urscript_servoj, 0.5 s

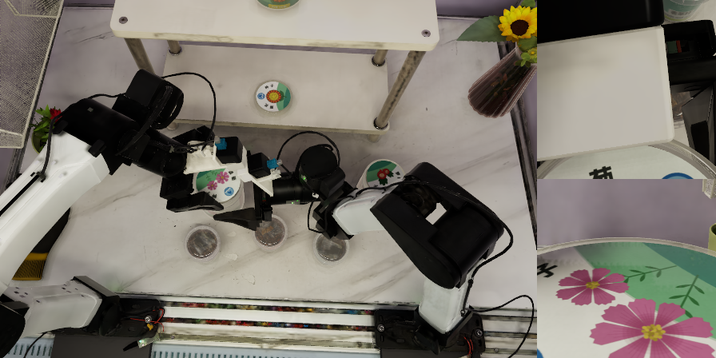R joints 44 111 40 70 -53 1, 210 90 147, -12 99 -2, 99 12 -4, 82. L joints -27 79 70 -63 35 58, 211 89 198, -4 -63 -78, -100 2 4, 82. Camera -41 -5 868, 36 1 -93, 4 -100 0
servoj([0.7739, 1.9448, 0.6899, 1.2227, -0.9209, 0.0131]) # right
rq_move(28) # right
servoj([-0.4680, 1.3807, 1.2146, -1.0978, 0.6165, 1.0076]) # left
rq_move(29) # left

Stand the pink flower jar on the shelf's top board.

servoj([0.7769, 1.9449, 0.6880, 1.2332, -0.9285, -0.0037]) # right
rq_move(140) # right
servoj([-0.7024, 1.0758, 0.9643, -0.7542, -0.0087, -0.0302]) # left
rq_move(141) # left
